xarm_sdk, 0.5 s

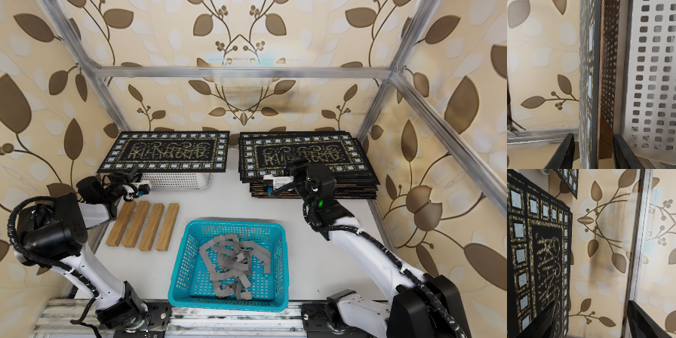R 399 -163 276, 92 34 -19, 18 6 98, 64. L 467 419 144, 94 -30 -18, -19 -2 -98, 33. Camera -56 -58 798, 64 1 -77, 1 -100 -1
right.set_servo_cartesian([398.6, -163.4, 276.0, 101.0, -0.3, 110.1])
right.set_gripper_position(589)
left.set_servo_cartesian([467.0, 418.5, 143.6, -100.2, -4.2, -107.0])
left.set_gripper_position(304)

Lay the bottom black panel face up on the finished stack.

right.set_servo_cartesian([398.5, -163.4, 275.8, 101.1, -0.3, 110.1])
right.set_gripper_position(595)
left.set_servo_cartesian([478.4, 421.5, 141.8, -90.7, 0.8, -101.4])
left.set_gripper_position(0)
